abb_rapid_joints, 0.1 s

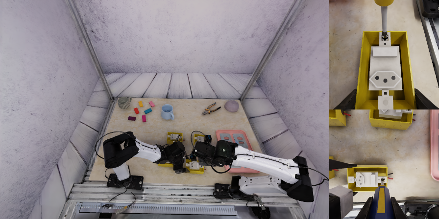R joints 71 68 57 -73 17 67, 117 -132 154, 34 1 -94, 3 -100 0, 23. L joints -64 93 35 10 18 17, 117 -50 42, 1 -70 -71, -100 -1 1, 67. Camera -186 57 890, 65 6 -76, 9 -100 0
T_ROB_R: MoveAbsJ [71.2,67.5,57.0,-73.2,17.1,67.0], vmax, fine, tool0;
T_ROB_R: g_MoveTo 22.5;
T_ROB_L: MoveAbsJ [-63.6,93.3,35.3,9.7,17.9,16.9], vmax, fine, tool0;
T_ROB_L: g_MoveTo 67.4;

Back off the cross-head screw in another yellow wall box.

T_ROB_R: MoveAbsJ [71.3,67.7,54.9,-70.9,17.1,67.2], vmax, fine, tool0;
T_ROB_R: g_MoveTo 7.6;
T_ROB_L: g_MoveTo 53.2;
